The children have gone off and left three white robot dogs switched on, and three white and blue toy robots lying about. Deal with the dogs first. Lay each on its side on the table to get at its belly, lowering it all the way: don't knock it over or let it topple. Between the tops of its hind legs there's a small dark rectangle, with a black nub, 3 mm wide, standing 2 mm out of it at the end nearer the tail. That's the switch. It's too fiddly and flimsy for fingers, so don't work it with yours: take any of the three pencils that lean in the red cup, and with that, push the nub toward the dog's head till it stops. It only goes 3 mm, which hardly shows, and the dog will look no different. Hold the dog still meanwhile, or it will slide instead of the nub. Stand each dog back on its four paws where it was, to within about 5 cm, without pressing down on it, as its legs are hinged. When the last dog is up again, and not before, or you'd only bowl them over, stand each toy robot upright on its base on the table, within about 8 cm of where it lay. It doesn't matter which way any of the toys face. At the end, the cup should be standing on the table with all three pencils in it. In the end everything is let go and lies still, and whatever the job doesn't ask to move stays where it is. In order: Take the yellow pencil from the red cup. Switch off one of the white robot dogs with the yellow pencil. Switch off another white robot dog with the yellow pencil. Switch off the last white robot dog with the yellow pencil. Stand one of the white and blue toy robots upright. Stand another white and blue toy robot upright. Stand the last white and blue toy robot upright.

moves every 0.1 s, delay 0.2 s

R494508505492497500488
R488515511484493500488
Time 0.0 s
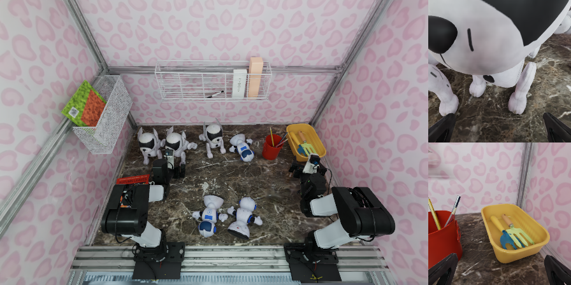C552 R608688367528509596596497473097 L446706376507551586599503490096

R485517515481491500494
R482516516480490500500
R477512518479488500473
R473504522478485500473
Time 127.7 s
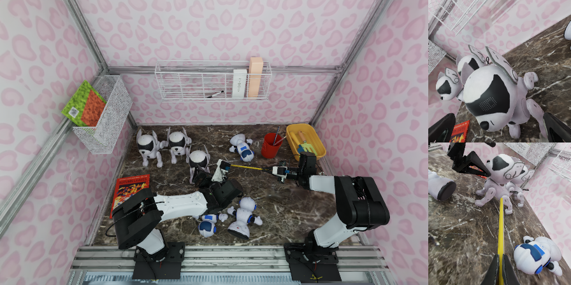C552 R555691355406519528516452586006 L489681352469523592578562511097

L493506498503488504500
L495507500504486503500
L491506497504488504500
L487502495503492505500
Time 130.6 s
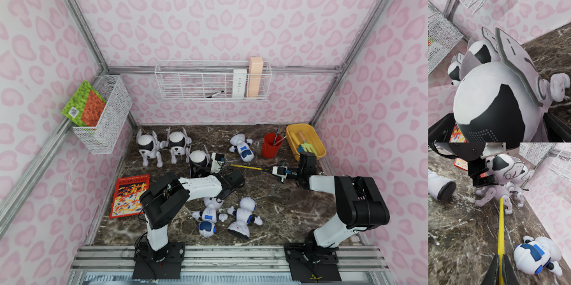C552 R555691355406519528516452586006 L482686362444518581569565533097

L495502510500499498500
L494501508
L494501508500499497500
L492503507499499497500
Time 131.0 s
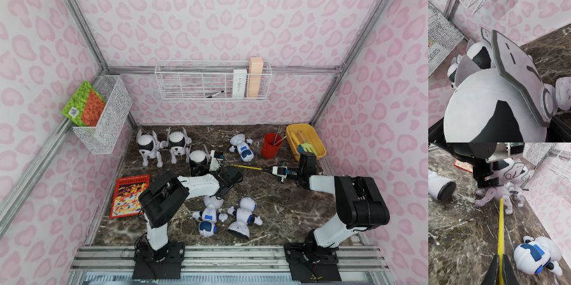C552 R555691355406519528516452586006 L480686365443516580567565535097

L493502506499499497500
L496502504499500497500
L498501503499501497500
L499501502499501497500
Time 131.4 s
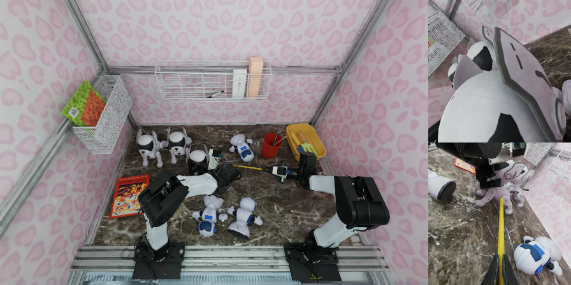C552 R555691355406519528516452586006 L479687366442516580567566536097

L499501502499501496500
L499500502499500496500
L499500502499500496500
L499499501500500497500
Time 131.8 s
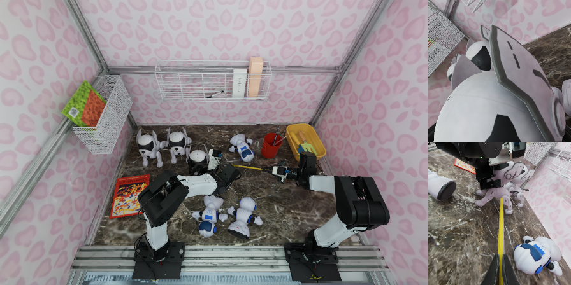C552 R555691355406519528516452586006 L478687367442517580567566535097

L500498501500500497500
L500498501
hold
L501498500
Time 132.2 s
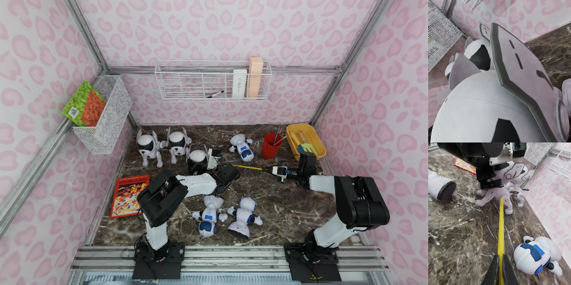C552 R555691355406519528516452586006 L478688367442519580568565534097

L501498500
L501497500
L501497501
L501497501
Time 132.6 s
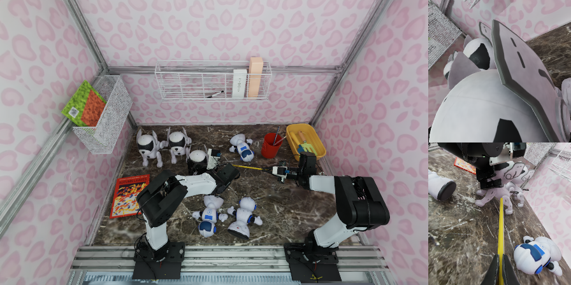C552 R555691355406519528516452586006 L478688367442519579569564534097

L501498500
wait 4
L500498501
L500497503
L500497503501500501460
L500497503501500500460
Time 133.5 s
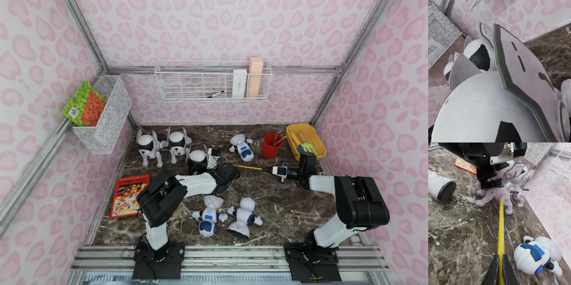C552 R555691355406519528516452586006 L478687367442519579569564534097

L500498502500500500460
L499498502501500500460
L499497502501500500460
L499496501
